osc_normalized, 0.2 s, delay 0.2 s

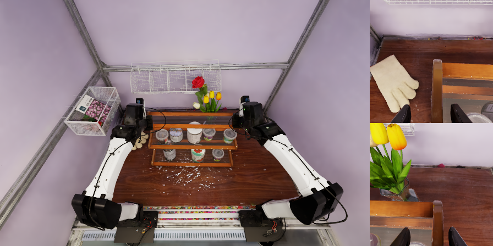R 402 -206 311, 83 2 -56, 2 -100 0, 44. L 392 265 306, 80 2 -61, 2 -100 0, 44. Camera -123 59 891, 64 1 -77, 0 -100 -1

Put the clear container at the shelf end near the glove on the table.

[-0.117, 0.001, 0.055, 0.003, 0.005, 0.005, -0.83, -0.118, -0.003, 0.056, 0.001, 0.012, 0.001, -0.82]
